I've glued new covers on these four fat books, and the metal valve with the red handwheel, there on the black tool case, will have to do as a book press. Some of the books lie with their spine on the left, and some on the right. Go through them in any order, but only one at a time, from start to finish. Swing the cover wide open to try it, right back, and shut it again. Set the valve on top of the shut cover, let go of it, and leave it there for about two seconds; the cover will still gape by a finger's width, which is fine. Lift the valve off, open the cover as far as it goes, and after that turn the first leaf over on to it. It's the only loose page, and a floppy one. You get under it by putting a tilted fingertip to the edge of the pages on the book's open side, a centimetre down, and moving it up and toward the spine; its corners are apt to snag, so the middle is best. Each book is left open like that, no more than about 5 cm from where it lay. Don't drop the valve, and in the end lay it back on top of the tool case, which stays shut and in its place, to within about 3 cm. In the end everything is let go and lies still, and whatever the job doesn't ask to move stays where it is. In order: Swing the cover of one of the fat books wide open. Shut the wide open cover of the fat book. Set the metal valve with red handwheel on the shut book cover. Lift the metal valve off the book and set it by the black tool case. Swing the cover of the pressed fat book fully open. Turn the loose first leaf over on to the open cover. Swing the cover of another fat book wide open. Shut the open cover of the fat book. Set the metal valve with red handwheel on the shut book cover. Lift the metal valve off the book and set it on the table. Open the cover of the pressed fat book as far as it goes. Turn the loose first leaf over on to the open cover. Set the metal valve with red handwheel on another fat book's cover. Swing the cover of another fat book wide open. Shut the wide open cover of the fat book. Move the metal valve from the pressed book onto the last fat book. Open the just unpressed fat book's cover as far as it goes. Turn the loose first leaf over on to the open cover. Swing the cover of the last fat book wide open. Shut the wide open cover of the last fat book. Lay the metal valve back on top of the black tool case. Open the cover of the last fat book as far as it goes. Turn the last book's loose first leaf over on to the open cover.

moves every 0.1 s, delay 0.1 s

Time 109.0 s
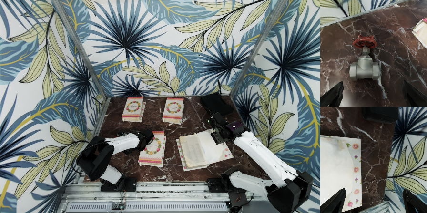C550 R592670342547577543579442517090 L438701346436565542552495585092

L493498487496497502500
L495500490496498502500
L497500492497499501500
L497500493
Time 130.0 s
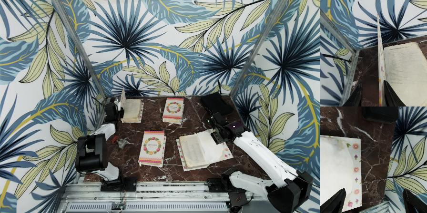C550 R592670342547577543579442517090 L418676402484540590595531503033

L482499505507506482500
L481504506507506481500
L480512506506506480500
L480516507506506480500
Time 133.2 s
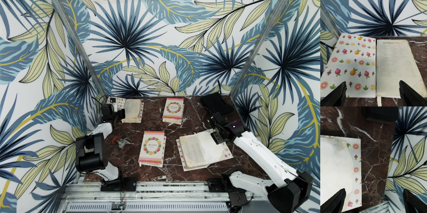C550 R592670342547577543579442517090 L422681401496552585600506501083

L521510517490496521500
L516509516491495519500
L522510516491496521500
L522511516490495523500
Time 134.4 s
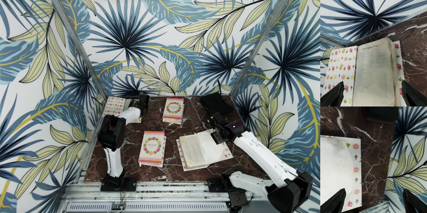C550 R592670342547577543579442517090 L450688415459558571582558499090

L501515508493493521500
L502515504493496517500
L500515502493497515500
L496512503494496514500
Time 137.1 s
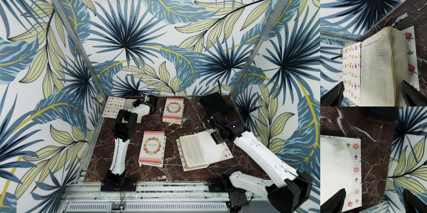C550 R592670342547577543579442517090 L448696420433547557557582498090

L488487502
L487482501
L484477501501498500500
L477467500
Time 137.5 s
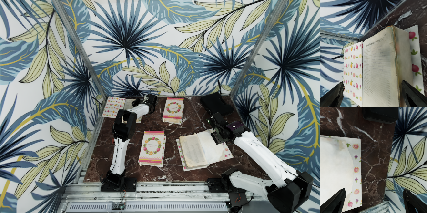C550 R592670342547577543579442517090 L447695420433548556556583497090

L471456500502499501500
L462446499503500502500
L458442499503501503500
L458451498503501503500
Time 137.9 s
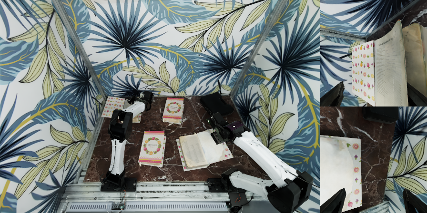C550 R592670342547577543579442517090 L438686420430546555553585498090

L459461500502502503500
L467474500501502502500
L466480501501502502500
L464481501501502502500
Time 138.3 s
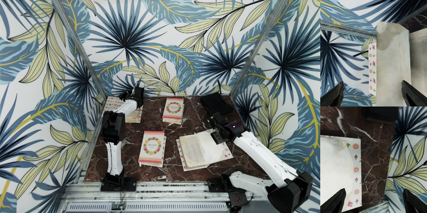C550 R592670342547577543579442517090 L425676420426542553549587499090

L467480501502502501500
L464480502503502501500
L463482503504502501500
L467486503504502501500
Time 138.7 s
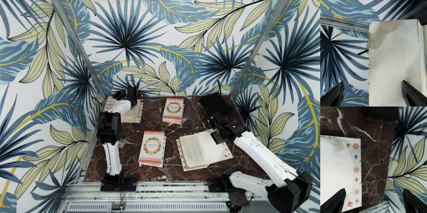C550 R592670342547577543579442517090 L413675420424541550545589496090

L466492504504501501500
L470495505504501500500
L472499505504502500500
L481501505504502500500
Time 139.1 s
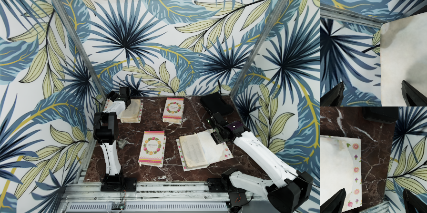C550 R592670342547577543579442517090 L401674419421538548542591497090

L489486504503502500500
L495467505503502499500
L498468505503503499500
L498474503504502498500
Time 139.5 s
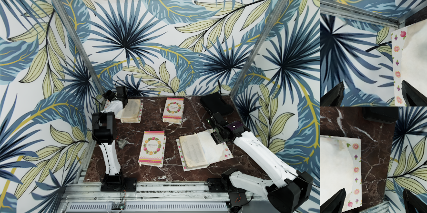C550 R592670342547577543579442517090 L397671420420537547541591498090

L499488499502502498500
L499491498502502498500
L499489499503502498500
L499488500504502498500
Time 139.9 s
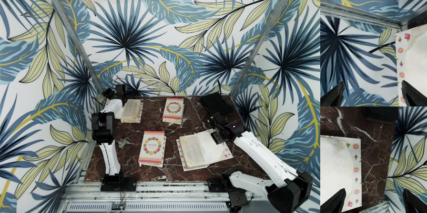C550 R592670342547577543579442517090 L397669421420537547541591497090

L499488500504502498500
L500489500503502499500
L500493500
hold
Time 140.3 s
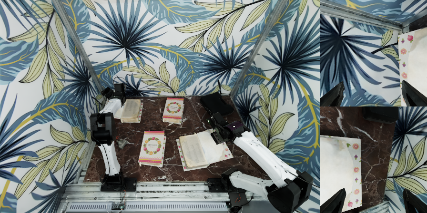C550 R592670342547577543579442517090 L396666420421537549542591499090

L500503500
L500504500
L500503500
hold
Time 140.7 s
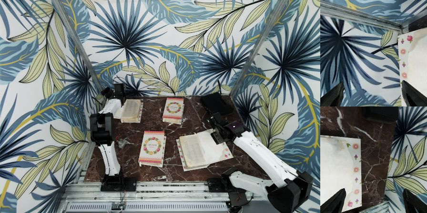C550 R592670342547577543579442517090 L397666420422537550542591498090

hold
hold
hold
hold
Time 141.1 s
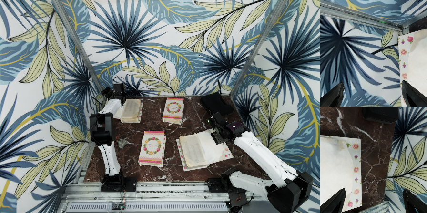C550 R592670342547577543579442517090 L397666421422537550542591499090

R486502501501498502500 L512497493500502500500
R471505501501495503500 L525493486500504500500
R459508501501493505500 L536488479500506500500
R470506500501496504500 L532483485502505500500
R471504500502498505500 L532482484502505500500
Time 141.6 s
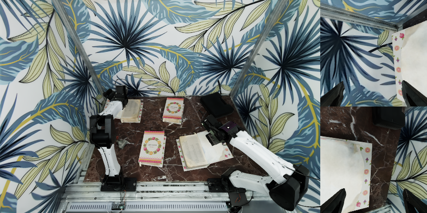C550 R583672343542578546579443524090 L403666417424538553542591495090

R466503501502497506500 L530486481501504500500
R457504501501495507500 L534491476499504500500
R467502501501497506500 L527492481499503500500
R467502501502498507500 L516494488
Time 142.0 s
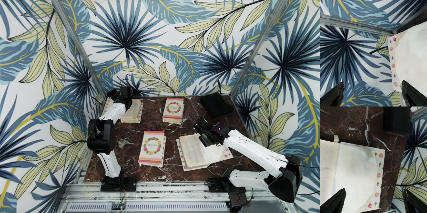C550 R572674343537579549579446529090 L414661412429537560542591494090

R462501502502496508500 L503499492
R453502502501494509500 L498503493499497500500
R464502503501496508500 L498503494
R464502502501497508500 L498501495
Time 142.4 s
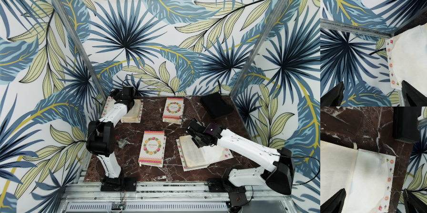C550 R561675343530580552579449533090 L417660411430537561542591493090

R461501502501496508500 L498500495
R451502502501494509500 L498499496
R463501502501496508500 L499499497
R463501502501496508500 L500498498
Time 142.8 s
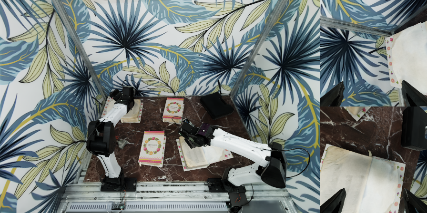C550 R550676343522581554580453538090 L416661410429537560542591493090

R460500502501495508500 L500498499
R450501502500493509500
R462501502500495508500
R462502501500495508500
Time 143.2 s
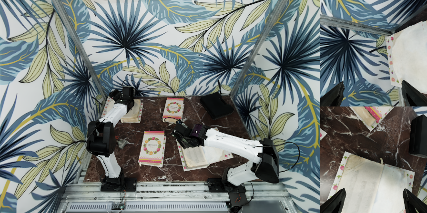C550 R539677343515582555580457543090 L416660409428537559542591494090

R459501501500494508500
R449502501500492509500
R460501501500494508500
R460501501500493508500
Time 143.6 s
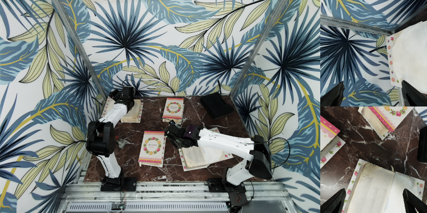C550 R528678344507583556579462547090 L416660409428537559542591494090

R457501501500492508500
R447502501500491509500
R458502500500492507500
R458502500500492507500
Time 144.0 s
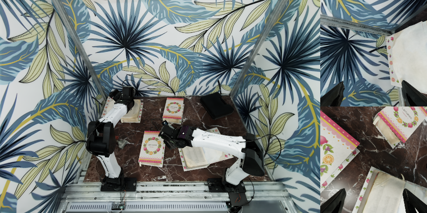C550 R517680344498583556579467552090 L416660409428537559542591494090

R456501501500492508500
R447502501500490509500
R458503500500492507500
R458503499500491508500
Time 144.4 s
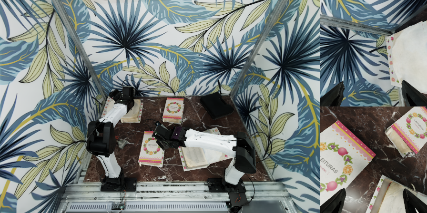C550 R505681344490583556577471557090 L416660409428537559542591494090

R455503499500491509500
R446503500500489510500
R456503499500491508500
R455504499500491508500
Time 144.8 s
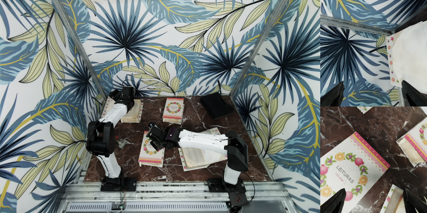C550 R494683344482582554574475562090 L416660409428537559542591494090

R453504499500491509500
R445505499501489511500
R456504498501491509500
R456505497500491509500
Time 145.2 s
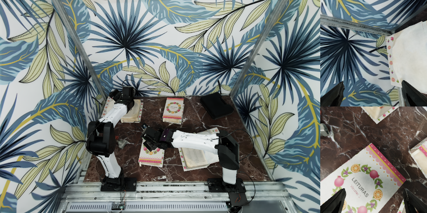C550 R483686345473581553571480567090 L416660409428537559542591494090

R452504499500490510500
R444506499501489512500
R456506497501491509500
R456507496501490509500
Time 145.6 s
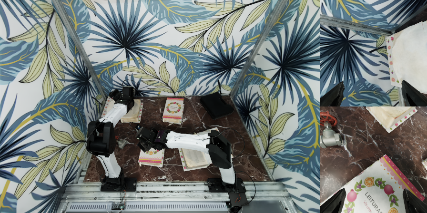C550 R472689345465579551568484572090 L416660409428537559542591494090

R452507497501490511500
R444508498501489513500
R456507497500491510500
R456508496500490510500
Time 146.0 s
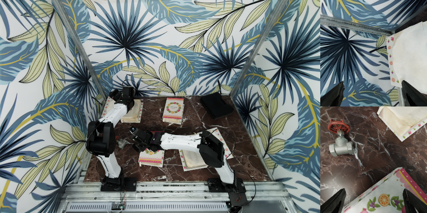C550 R462694345456576548564489576090 L416660409429537559542591494090

R453508496501489511500
R448509496501489513500
R457510495501490511500
R463509494501491509500
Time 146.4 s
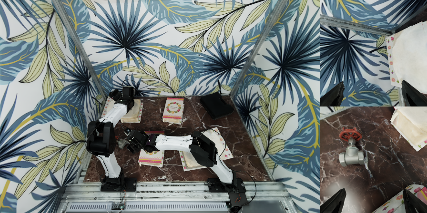C550 R451698345448573544559493580090 L416660409429537559542591494090

R465504495501492509500
R465501496502492510500
R469503495501493509500
R473504494501493508500
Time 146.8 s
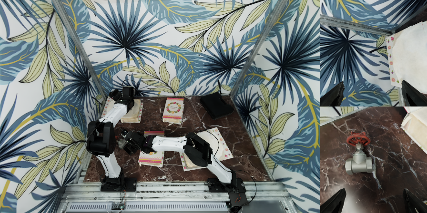C550 R445702345443570542556496583090 L416660409429537559542591494090

R475503495501494507500
R477501495501494506500
R478500495501494506500
R479500495501495506500
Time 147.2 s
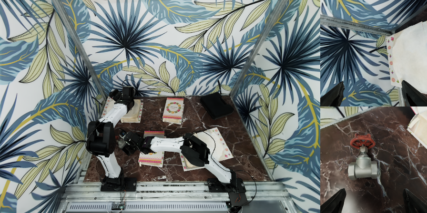C550 R441704345439569540553498585090 L416660409429537559542591494090

R480502494501495506500
R482502494501495505500
R485500494501495504500
R486498495501496504500
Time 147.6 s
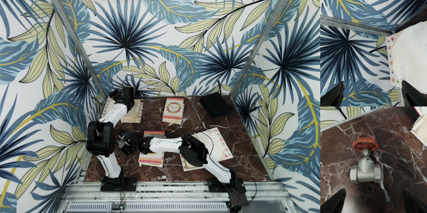C550 R439705345438568539552499585090 L416660409429537559542591494090

R487496495501496504500
R487497495501497504500
R488499495501497504500
R490499495501497503500
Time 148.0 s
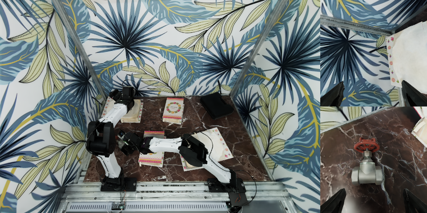C550 R437705345436567539551499586090 L416660409429537559542591494090

R494500497500498502500
R497499499
R499498501
hold
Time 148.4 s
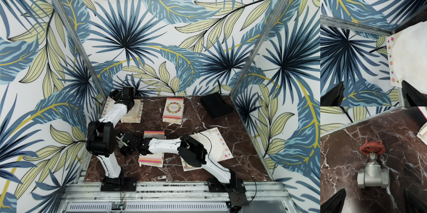C550 R435705343434565537549500587090 L416660409429537559542591494090

hold
hold
R495507503500499500500
R490512505
R490514504
